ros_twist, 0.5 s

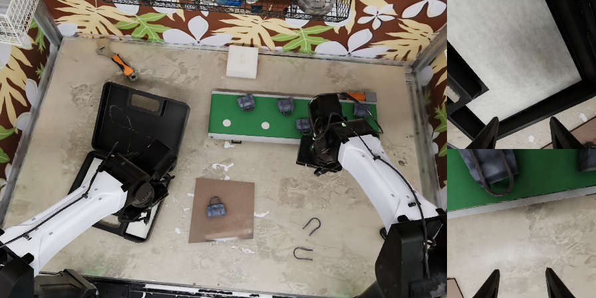R 368 -216 81, 17 -3 -98, -15 -99 0, 50. L 230 190 64, 6 8 -100, 71 -71 -2, 55. Camera 62 -3 875, 37 2 -93, 8 -100 1

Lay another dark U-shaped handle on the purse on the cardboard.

right_twist: {linear: {x: -0.137, y: -0.011, z: -0.040}, angular: {x: 0.01, y: 0.07, z: -0.47}}
right_gripper: {position: 0.046}
left_twist: {linear: {x: -0.001, y: 0.146, z: 0.001}, angular: {x: 0.00, y: 0.00, z: 0.46}}
left_gripper: {position: 0.054}
